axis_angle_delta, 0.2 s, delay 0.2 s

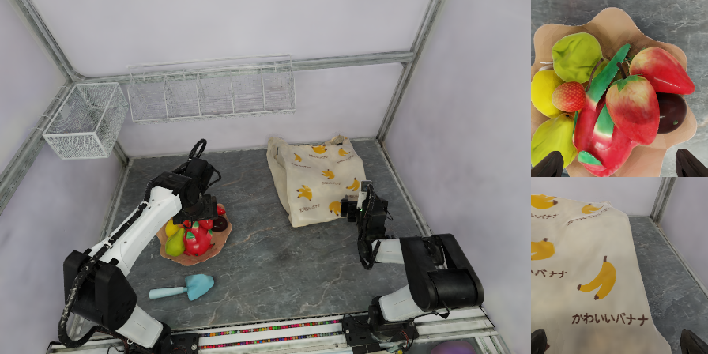R 375 -348 97, 90 -25 -34, -22 -97 13, 96. L 327 194 165, 31 10 -95, 11 -99 -7, 81. Camera -121 3 873, 63 -3 -78, -9 -100 -3

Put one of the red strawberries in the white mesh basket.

right position: 0.0 0.0 0.0
left position: 1.3 -0.8 1.0; rotation: -0.75 -0.61 -0.25 4.3; gripper: 8.1
